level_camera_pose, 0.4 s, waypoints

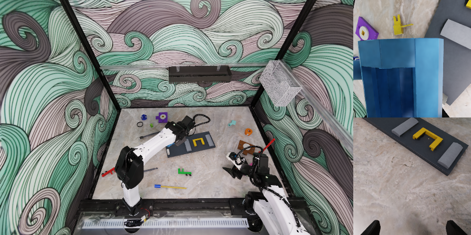R 276 805 319, -59 59 55, 62 -10 78, 70. L -25 741 468, -14 84 52, 53 51 -67, 61. Camera 905, -2 77 64, 100 2 0
R569701330441559555562490578070 L494685367486584552553551433061

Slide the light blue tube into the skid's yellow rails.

R569701330442559556563490577070 L530700364510583554526551418020
